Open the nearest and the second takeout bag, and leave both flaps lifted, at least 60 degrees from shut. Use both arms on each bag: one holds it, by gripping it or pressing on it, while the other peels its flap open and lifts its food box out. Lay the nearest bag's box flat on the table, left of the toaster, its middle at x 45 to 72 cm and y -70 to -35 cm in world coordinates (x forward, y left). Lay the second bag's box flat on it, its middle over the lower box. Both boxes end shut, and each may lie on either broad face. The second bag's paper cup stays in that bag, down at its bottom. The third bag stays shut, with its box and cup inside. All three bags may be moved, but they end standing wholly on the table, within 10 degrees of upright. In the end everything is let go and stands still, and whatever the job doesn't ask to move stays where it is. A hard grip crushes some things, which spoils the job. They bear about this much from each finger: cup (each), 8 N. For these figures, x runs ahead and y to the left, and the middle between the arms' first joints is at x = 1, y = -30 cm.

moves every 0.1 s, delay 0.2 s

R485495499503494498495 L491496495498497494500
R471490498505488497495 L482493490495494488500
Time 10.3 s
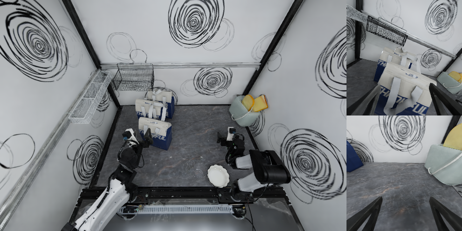C550 R587698370500523597600498500092 L449655349512494599592462487092

R469488497506488496500 L482490489495494487500
R463485496507485495495 L476485487496492484491
R460482495509483495495 L474487486494491482491
R465482495509485495500 L477495489493492484495
R462480494510484495494 L476493487492492483500
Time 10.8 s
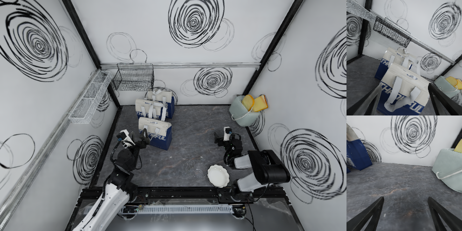C550 R578696371489520597599495512085 L445652346507497600587451493086

R460479494510483495495 L474494486492492482500
R464481494509485495500 L478494487493493484500
R462479495510484495495 L479494486494494482491
R460475496511483495495 L481496485492495481492
R464476497511484496500 L483496486494495483495
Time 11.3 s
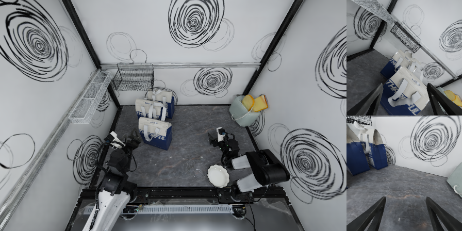C550 R564692369471514595595489530078 L434648341494504600576435507081

R462476496511483496494 L484494484494496482500
R459476495511482495495 L484497484494496481500
R463479495510484496500 L485497486494497483500
R461480495510483495495 L488497486495498482495
R459482494510483495495 L490499486494499480495
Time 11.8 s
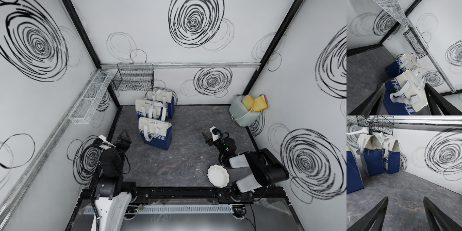C550 R550686368453507588586480547069 L424647336484514598559422521075

R463485495508485495500 L493500489494500483500
R461487494508484495494 L494500489494501482500
R460489494507483494494 L495501489494502480500
R464492495506485494500 L496499491495502482500
R462492494506484494495 L497498491496503482494
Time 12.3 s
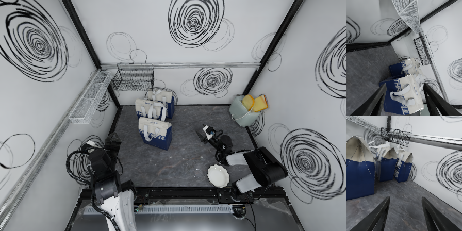C550 R536678368438500578575470559061 L415646330476525594540414533070

R460493493506483493495 L500498492496505481494
R464495493504484494500 L498497491497503484500
R462494493505483494495 L497497492497503484500
R460495492505482493495 L498498491497503483500
R464497493504484494500 L497496491497502486500
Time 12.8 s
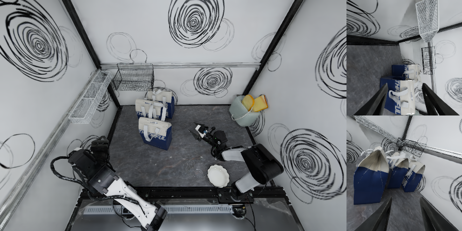C550 R522672367424497565560460569054 L406646325474538589515411543065

R463497492505484493494 L495496491497501486495
R466498492504485493495 L497498491497502486495
R465498492504485493500 L495496491497500487500
R475501493502489495500 L499497494498501491500
R480504494501490495495 L506498499500503495500
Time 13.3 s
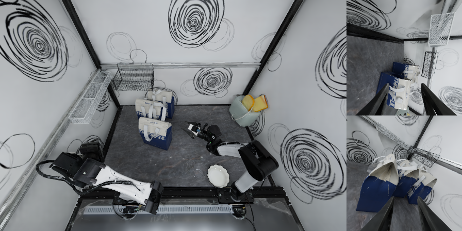C550 R509667366413497549544451575046 L399645321477548585494413548061

R482505495501491495495 L509497500501504499500
R481503495501491496500 L508495501502503500500
R482502494501492496500 L506494501502503501500
R484503494501493497500 L505493501502502501500
R486504496500494497500 L504494501502502501500
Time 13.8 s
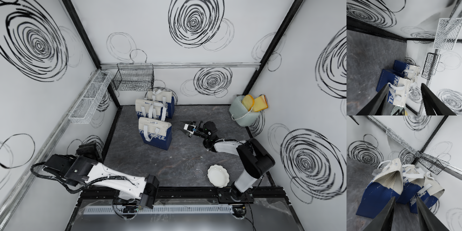C550 R501665365408498539534446577041 L399646320481552583488415551061

R486504496500494497500 L502496501
R487503496500494497500 L501498500
R488503496500495497500
R490504496500496497500
R493506497499497498500
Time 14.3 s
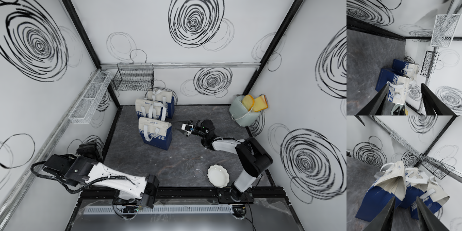C550 R498664364406499534528444578041 L400645320483550585490414549061

R495506497499497498500
R495506498499498498500
R496504498
R496504498
R496504498
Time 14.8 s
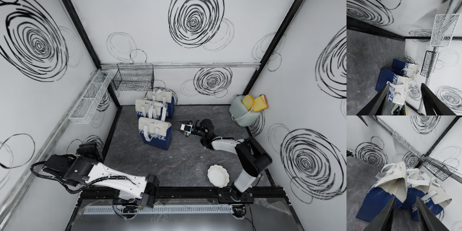C550 R496665364405500532526443578041 L400644320483550585490414549060

R497503499
R498502499
hold
hold
hold
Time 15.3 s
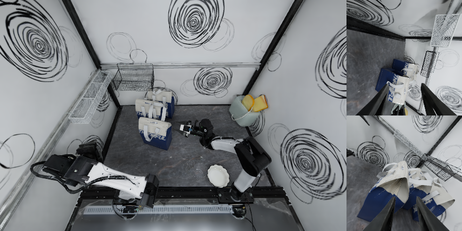C550 R495666364405502531524443579041 L400645320483550585490414549060

R488500504
R478501508
R478501508
R482503509
R486502509499503500500
R486501510500503500500
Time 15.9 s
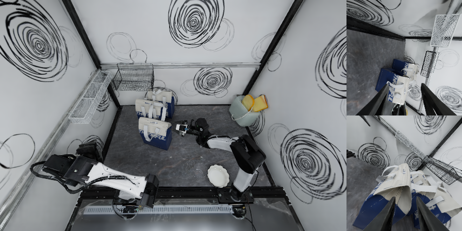C550 R489666364404501528522443579041 L400645320483550585490414549060

R490502508499503500500
R492502507499503500500
R493501507499503500500
R493501507499503500500
R492501507
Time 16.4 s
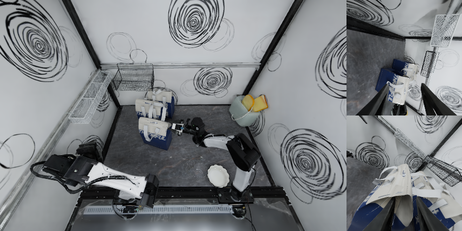C550 R484666366404501528522443579041 L400645320483550585490414549060

R493502507
R493502507
R495502506
R497501504
R499501503
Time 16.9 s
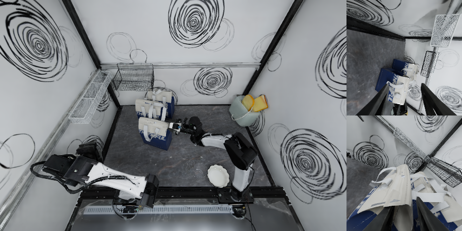C550 R480666367404501529523443579041 L400645320483550585490414549060

R500501503500502500494
R500500503500502500494
R500500503500502500488
R500500503500501500488
R501501503500501500488
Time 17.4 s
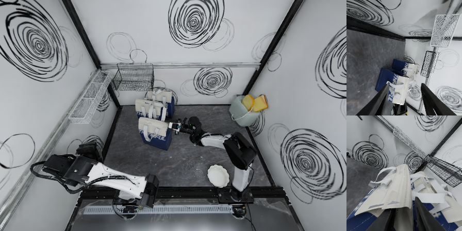C550 R480666368404502529523443579034 L400645320483550585490414549060

R501501502500501500488
R501501501500501500488
R501501500500500500490
R501501500500500500491
R501500500500500500494
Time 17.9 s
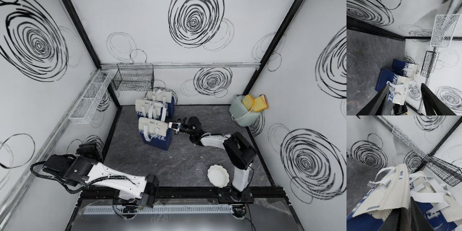C550 R480666368405502530524443579016 L400645320483550585490414549060

R501500500500500500494
R501501500500500500504
hold
hold
hold
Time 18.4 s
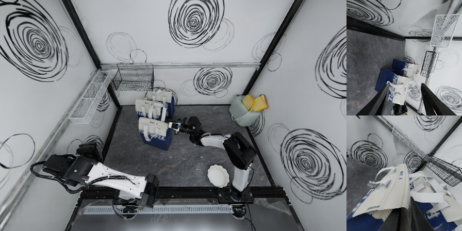C550 R480666368405502530524443579016 L400645320483550585490414549060

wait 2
R499486496
R498472492
R498471492
R494461488
R491451484503499502500
R481451478512498500500
R474453473520496499500
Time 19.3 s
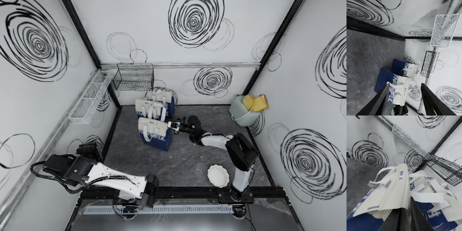C550 R479665367405506531523445580016 L400645320483550585490414549060

R468461470526496497500
R467469470528496496500
R478473480522498498500
R477476483523498498500
R473479483524498497500
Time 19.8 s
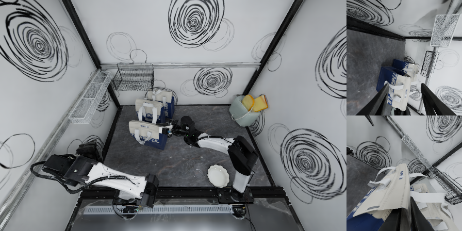C550 R467657357403506525514429569016 L400645320483550585490414549060

R478481487520499498500
R472484484516497499500
R469487485513497499500
R462486487510496500500
R459486484507495501500
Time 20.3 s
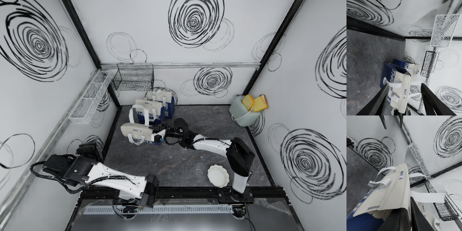C550 R457655350403506522507416554016 L400645320483550585490414549060

R460487484501495503500
R461489486495495504500
R462491487487495505500
R462491487481495506500
R463492486476495506500
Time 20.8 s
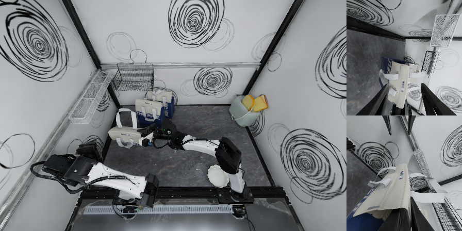C550 R441656345401507515502415552016 L400645320483550585490414549060

R463491484474495507500
R464492484474495507500
R465494483475495507500
R470498484482496505500 L500512501500503500500
R474501485489497504500 L500524502500506500500
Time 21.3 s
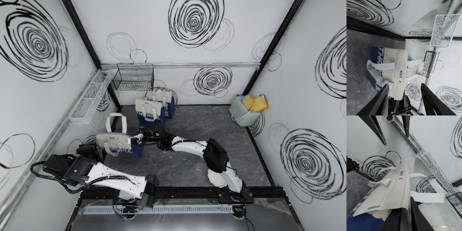C550 R426659341401505509503432573016 L400645320483550585490414549060

R484497489494498504500 L500524502500506500500
R491496493497500504500 L501524503501508501500
R496494496498500504500 L501519504502509503500
R497496497499500505500 L502522505503509502500
R497496496499500505500 L502516505503507501500
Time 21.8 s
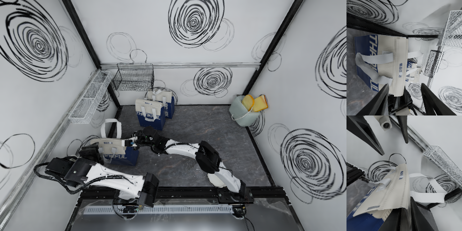C550 R418665338400506505501441581016 L400652320487552584491415552060

R497498496499500504500 L502512504503507502500
R497499495499500503500 L501510504503506502500
R497501495499499503500 L501511504503506501500
R498502495499499503500 L502512504503506500500
R498504495 L502510504503505500500
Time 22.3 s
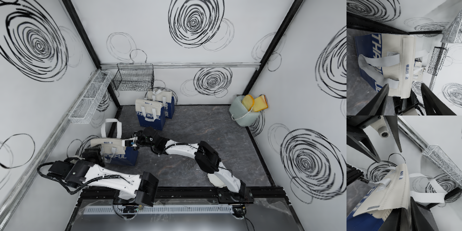C550 R418665338400504506502441581016 L400658320491552585495415552060

R498505495 L502510503503505500500
R498506495 L503510503503505500500
R498506495 L503508503503504500500
R497505495 L503506503503504500500
R497505495 L503503503503503500500
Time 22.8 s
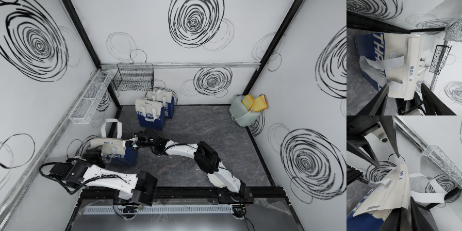C550 R418666338400502506504441581016 L399662321495552585498415552060

R497505495 L503502503503502499500
R497505495 L503502503503502499500
R497505495 L504502502503502498500
R498505495 L503501502502502499500
R498505495 L502500501
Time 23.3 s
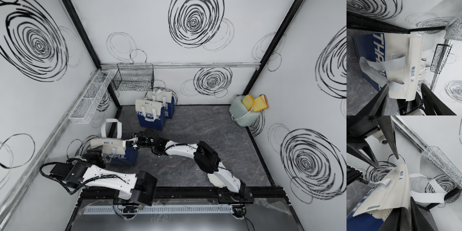C550 R418666338400501506504441581016 L399663321496552586499414552060

R498505496
R499505496
R499505498
R500505498
R500505499
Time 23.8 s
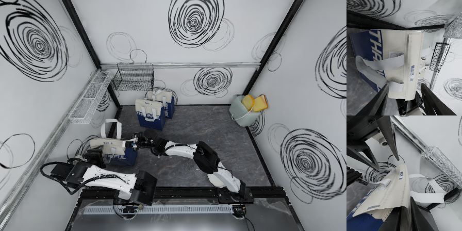C550 R418666338400500506505441581016 L400662321497550587500413550060

R500505499
R500504499
R500504498
R500504499
R500504499
R500504499
R500504499
R500504499
R500504499
R500504499
R500504499
R500504499
R500504499
R500503499 L500502512500502500500
R500503499 L499504523500505500500
R500503499 L499503531500504500500
R500503499 L495501531
R500503499 L491495525500496502500
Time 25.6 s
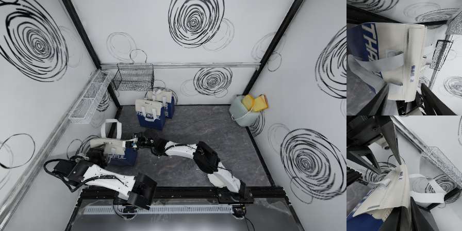C550 R418666338400500506505441581016 L402664325503550587500413550060

R500503499 L489490519500494502500
R500502499 L489485515501494503500
R499501496 L490481515502495505500
R499500495502498500500 L491477516503497505500
R499500494502498500500 L493474517504498506500
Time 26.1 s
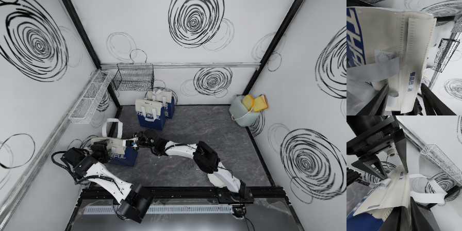C550 R418666339400500508507443582016 L403665332506553585497415553060

R499500493502497500500 L494468515505499505500
R499501493502497499500 L495464513505500505500
R499501493502497499500 L496461511506500505500
R499500494502497499500 L498464508505500504500
R499501495 L500468508502500503500
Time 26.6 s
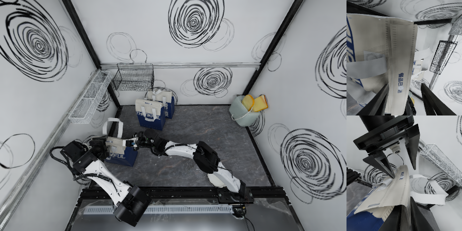C550 R418666339400500508507443582016 L402660336503554584498416554060

R499501495 L500463511502501504500
R499501495 L502464521498502505500
R499501495 L504465531495502505500
R498501493501498499500 L505469531492503507500
R497502488501496499500 L506474526490503507500
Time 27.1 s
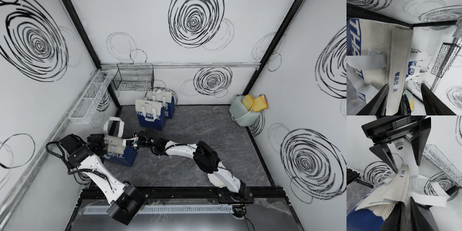C550 R418666340400500509508442581015 L401656338502563578497422563060

R495501484501495499528 L506479512489504511500
R495499483501493498528 L507481504490507515500
R496498486502494499517 L507485495489508517500
R500488502503499503500 L502491486485507520500
R516488507503502503500 L498494484483507522500
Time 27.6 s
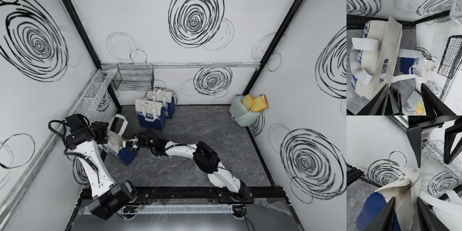C550 R418669337400505505502444583042 L404648345501573568512433573060

R531478509505505507500 L498495484482507524500
R542466509506506510500 L497495483482507524500
R531434515510507517500 L494496486486504519500
R515407521513507524500 L491496489491501513500
R504403525514507526500 L491497493495499509500
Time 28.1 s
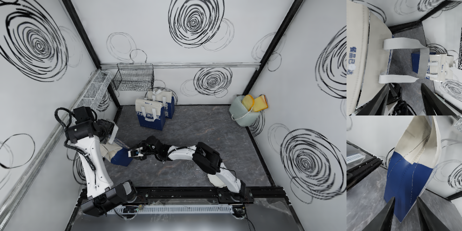C550 R426691329403524498487453587042 L407646341491584554535452580060

R504416526513507523500 L493496496498499506500
R504427526511508520500 L494494499500499505500
R504430526511508519500 L495494500501499505500
R517432522510508518500 L497492497496502510500
R515441515509506516500 L499494497496502509500
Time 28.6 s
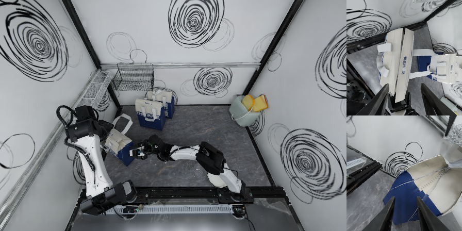C550 R427682329401517498490450586042 L406647339485586549539460583060

R514451511501507513506 L499496497497501506500
R508465510495508509506 L497500496498499503500
R506480511490509505500 L498501497
R505483512489509504506
R504484511489509504506
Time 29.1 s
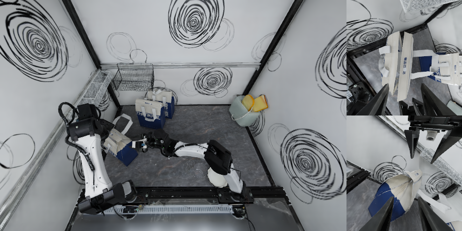C550 R432663334400503506504445584048 L405645338480586547544465583060

R503485510490508503500
R502486509492507503500
R502485508493506504500
R501482507494505504500
R501479507494505505500
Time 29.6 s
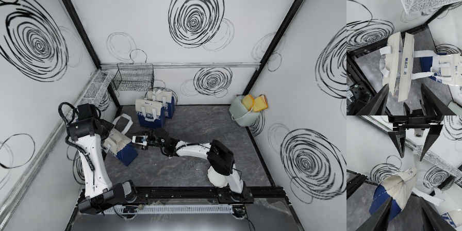C550 R433660337401504514511455589053 L405645338479586546543466583060

R501477507495505505500
R501479505477504509500
R500482504459503512500
R500485503445503514500
R500486503437502516500
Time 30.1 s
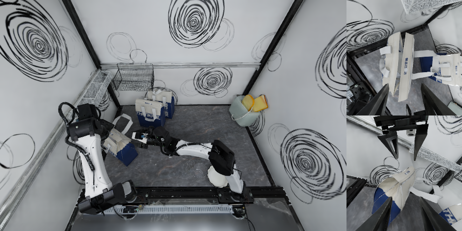C550 R433658339402504518515468593053 L405645338479586546543466583060

R500486503434502517500
R500486502432502517500
R500486502450502514500
R500486502469502510500
R500486502485502508500
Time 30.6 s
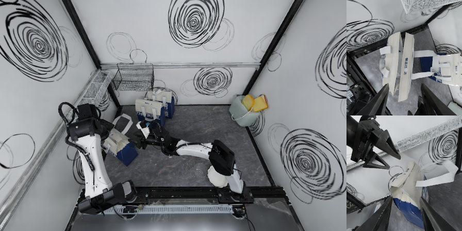C550 R433658339402504518518541589053 L405645338479586546544466583060

R500485502493502506500
R500485502497502506500
R500485502499502505500
R500485501501501505500
R500486501502501504500
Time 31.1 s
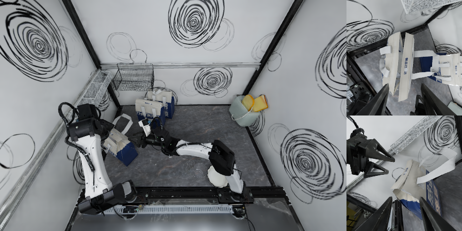C550 R434658340402505519518560578053 L405645338479586547544466583060

R500489500502500503500
R500494500
hold
hold
R499503499
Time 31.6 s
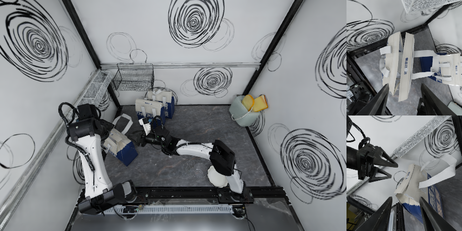C550 R434654340402500520516560579053 L405645338479586546544466583060

R499503499
R499503499
R500503500
R500503500
R500503500
R499503499
R499503499
R499503500
R500503501
R500502501
R499502500
R499502500
R500502500521501496500
R500503500541501492500
R500503500558501489500
R500503500567501487500
R500503500571501486500
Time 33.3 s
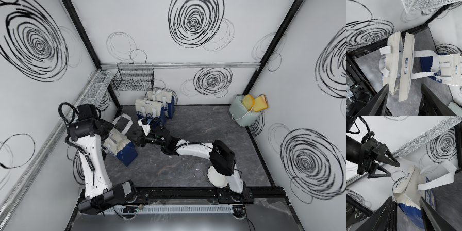C550 R434654340402500520518541589053 L405645338479586546544466583060

R500503500573502486500
R500503500574502486500
R500503500575502485500
R495504496558507486495
R490505491541512488495
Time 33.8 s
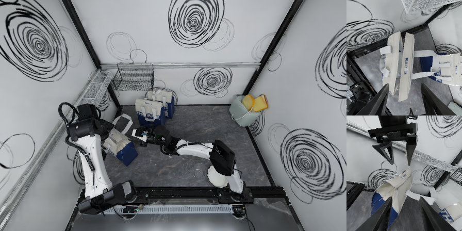C550 R434653340402500520518457589053 L405645338479586546544466583060

R485506487527517491492
R482506483521519492492
R483509487517522493492
R484516494515524492492
R483524505510521492492
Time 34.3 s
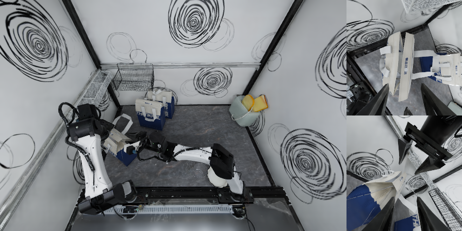C550 R429651334405498532520419555042 L405645338479586546544466583060

R481529511506517492495
R480528517503512493500
R479525518501508494500
R478523516499504495500
R477524515498502495500
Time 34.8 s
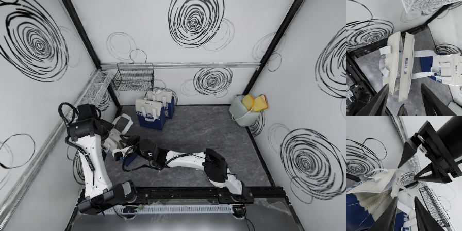C550 R422650334413496549527412540033 L405645338479586546544466583060

R483527511498501494500
R489529507498501494500
R495531506498501494495
R496528505498501495495
R496527505498501496492
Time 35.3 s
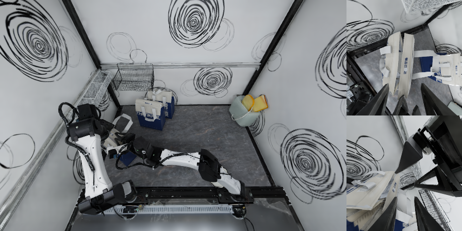C550 R416649336414496550527412539032 L405645338479586546544466583060

R496527505498501496492
R496524505498501496492
R497520505498501496492
R498516504498501497492
R500508503499501499493
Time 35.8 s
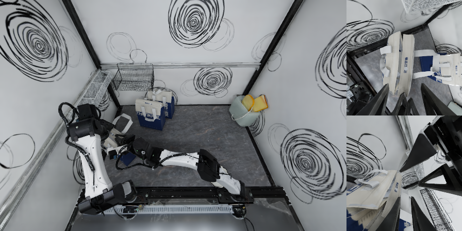C550 R415653336414498550525411539019 L405645338479586546544466583060

R502499502499501500494
R502493501500500502495
R502493500500500502495
R501492498500500502495
R501492497
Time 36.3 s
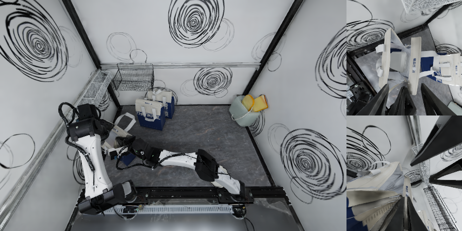C550 R415658338414502551522411540003 L405645338479586546544466583060

R501493497
R501493497
R500493497500499502506
R500493497
R501493499494497505500
R502492500487495508500
R502492500482494511500
